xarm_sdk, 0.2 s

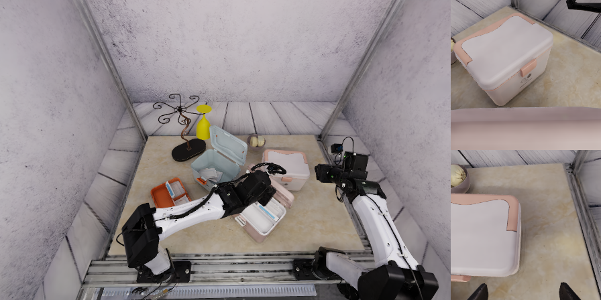R 329 -351 245, 76 -5 -65, -7 -100 0, 61. L 253 -103 247, 56 -63 -54, -74 -67 0, 46. Camera -121 75 900, 65 -2 -76, -2 -100 1
right.set_servo_cartesian([329.5, -351.4, 244.6, -179.8, -49.2, -3.9])
right.set_gripper_position(572)
left.set_servo_cartesian([253.4, -103.3, 246.9, -179.7, -57.4, -48.3])
left.set_gripper_position(426)

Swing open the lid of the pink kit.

right.set_servo_cartesian([329.4, -351.3, 244.8, -179.8, -49.3, -3.9])
right.set_gripper_position(579)
left.set_servo_cartesian([275.5, -125.8, 260.1, -179.6, -58.7, -48.5])
left.set_gripper_position(432)
